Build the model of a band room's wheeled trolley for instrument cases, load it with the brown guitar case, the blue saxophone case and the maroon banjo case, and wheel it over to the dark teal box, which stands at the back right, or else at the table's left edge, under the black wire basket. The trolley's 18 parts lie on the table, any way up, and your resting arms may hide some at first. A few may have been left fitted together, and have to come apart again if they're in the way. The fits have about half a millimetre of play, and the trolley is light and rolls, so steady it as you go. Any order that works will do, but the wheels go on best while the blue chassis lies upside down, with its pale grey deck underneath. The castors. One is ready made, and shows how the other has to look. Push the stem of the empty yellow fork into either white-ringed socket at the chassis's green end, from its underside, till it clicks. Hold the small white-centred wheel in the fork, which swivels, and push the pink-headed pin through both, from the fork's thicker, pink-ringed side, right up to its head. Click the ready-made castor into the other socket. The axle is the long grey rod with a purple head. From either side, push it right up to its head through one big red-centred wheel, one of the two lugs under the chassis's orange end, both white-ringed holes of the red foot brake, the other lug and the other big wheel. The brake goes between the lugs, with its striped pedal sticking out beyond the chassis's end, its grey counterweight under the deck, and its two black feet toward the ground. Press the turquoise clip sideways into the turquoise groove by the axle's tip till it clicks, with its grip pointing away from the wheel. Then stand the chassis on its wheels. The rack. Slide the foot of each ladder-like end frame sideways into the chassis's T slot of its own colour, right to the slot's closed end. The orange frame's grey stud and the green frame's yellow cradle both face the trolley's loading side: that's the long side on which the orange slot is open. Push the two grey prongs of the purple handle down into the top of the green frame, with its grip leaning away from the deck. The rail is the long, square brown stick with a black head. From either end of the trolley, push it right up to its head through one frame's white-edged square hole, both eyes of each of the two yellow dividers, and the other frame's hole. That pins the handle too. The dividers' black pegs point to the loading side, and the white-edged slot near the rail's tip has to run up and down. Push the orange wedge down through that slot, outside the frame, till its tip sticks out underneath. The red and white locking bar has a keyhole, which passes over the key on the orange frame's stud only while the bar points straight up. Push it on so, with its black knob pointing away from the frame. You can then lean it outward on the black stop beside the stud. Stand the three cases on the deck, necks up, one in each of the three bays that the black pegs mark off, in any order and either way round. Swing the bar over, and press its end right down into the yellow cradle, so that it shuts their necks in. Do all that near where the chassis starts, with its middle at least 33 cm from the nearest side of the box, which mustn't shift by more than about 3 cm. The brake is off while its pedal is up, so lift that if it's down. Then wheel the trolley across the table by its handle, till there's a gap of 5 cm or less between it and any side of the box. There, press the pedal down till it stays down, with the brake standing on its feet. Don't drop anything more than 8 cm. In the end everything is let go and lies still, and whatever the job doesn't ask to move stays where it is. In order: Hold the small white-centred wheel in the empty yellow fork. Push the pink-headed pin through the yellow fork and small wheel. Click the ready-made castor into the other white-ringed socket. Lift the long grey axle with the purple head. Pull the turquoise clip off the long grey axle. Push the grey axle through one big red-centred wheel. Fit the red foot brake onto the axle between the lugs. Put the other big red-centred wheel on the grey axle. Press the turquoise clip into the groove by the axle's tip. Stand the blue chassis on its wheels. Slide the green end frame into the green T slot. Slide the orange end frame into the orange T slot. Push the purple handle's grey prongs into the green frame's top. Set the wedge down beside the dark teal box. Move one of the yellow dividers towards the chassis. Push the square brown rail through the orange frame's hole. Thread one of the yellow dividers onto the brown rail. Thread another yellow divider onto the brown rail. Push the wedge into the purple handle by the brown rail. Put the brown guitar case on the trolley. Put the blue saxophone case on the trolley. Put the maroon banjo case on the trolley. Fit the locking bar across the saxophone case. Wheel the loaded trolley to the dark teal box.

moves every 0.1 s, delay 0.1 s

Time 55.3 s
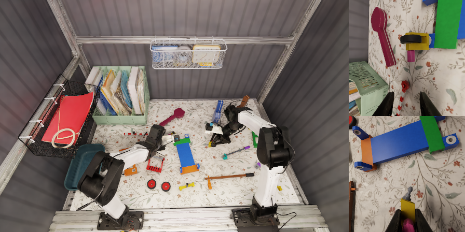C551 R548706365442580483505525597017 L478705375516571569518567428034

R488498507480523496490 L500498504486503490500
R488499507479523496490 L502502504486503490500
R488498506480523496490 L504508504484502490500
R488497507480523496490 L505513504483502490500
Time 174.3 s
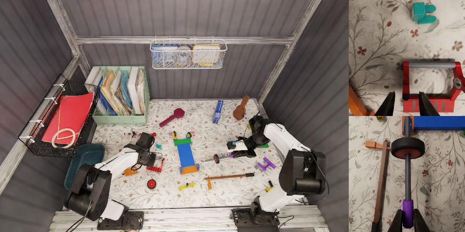C551 R572699342452587490482501598013 L462718343506596526597500477031

L498517494497500501500
L498514494
L498511495
L498510495
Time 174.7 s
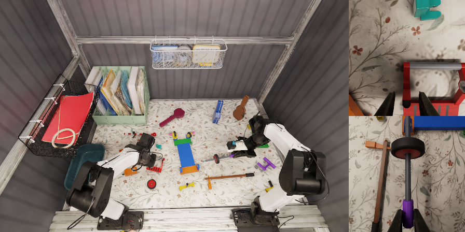C551 R572699342452587490482501598013 L461720343506596526597500477031

L498510495
L498508495
L499505497
hold
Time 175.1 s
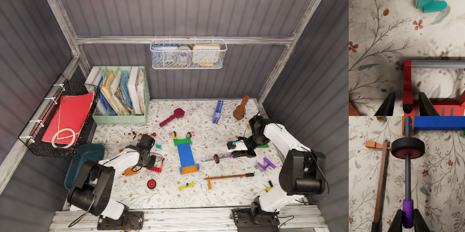C551 R572699342452587490482501598013 L461722342506597524597500477031

hold
hold
hold
L500500499500500500470
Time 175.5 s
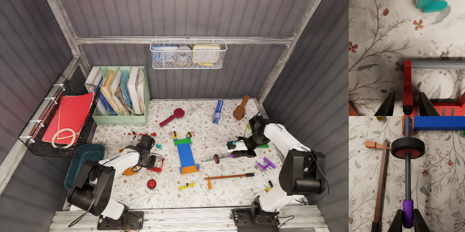C551 R572699342452587490482501598013 L461722342506597524597500477031

L500500499500500500470
L500500499500500500489
L500500499500500500493
L500500500500500501493
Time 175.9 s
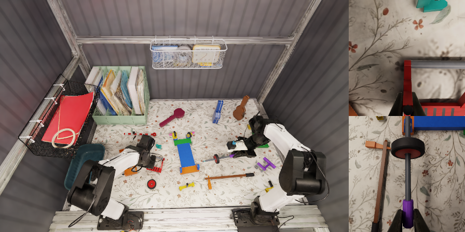C551 R572699342452587490482501598013 L461722342506597524597500477008

L500500500500500500493
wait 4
R500505503501500501490 L496493493497497501493
R500511506503500501490 L493486487494494502493
R500519506 L503474488493491503493
R500527503501500502490 L514463492493488503493
R499530500499500503490 L528459499496486503493
R499531500498500503490 L533463499497484504493
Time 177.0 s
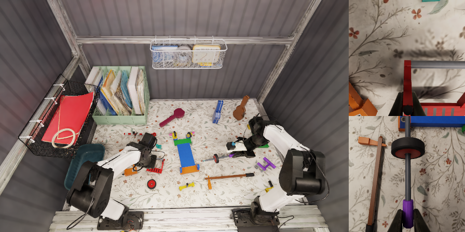C551 R572703343452587493483498599013 L465714340503598518599500483008

R498526500499499503490 L524477494496484505493
R497524497498499504490 L522483490495483507493
R497524495497499504490 L523482489497483508493
R497523493496500504490 L523480493499484507493
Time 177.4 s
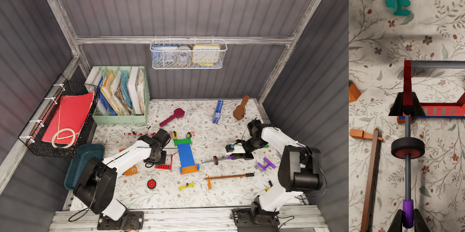C551 R573709343452587493483499599013 L476709338497599514600504493008

R496518494496500504490 L527480492501484506493
R496511495497500504490 L527482490502482507493
R496508496498499504490 L524485490503483507493
R496507496498499504490 L528487488505485506493
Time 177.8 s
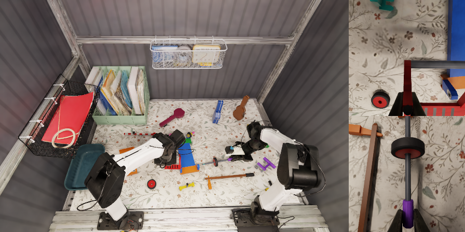C551 R573712343452587492483500599013 L488705335492599515600507503008

R495507495498499504490 L528489488506485506493
R495507495497500504490 L530489489507486505493
R496506495497500503490 L520491493506489504493
R498503497 L514495494506490503493
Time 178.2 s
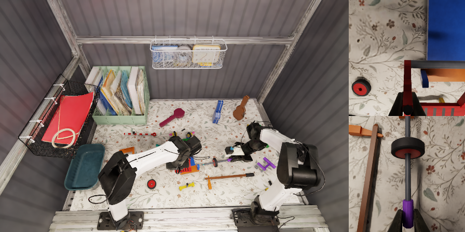C551 R572713342450586491483501598013 L499704330489598517599509511008

L511497495506492503493
L514498496506493503493
L516498496506495503493
L511496498505496502493
